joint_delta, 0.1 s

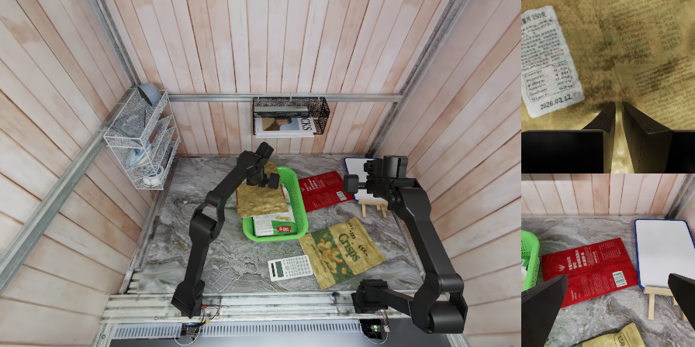R joints -1 69 75 -46 1 -1, 347 -310 290, 76 -2 -65, -1 -100 1, 86. L joints -30 125 120 -67 -7 -18, 438 72 148, 33 -6 -94, -20 -98 -1, 4. Camera -119 68 896, 64 -1 -77, -1 -100 0

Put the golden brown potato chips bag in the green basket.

L414507507493473422496
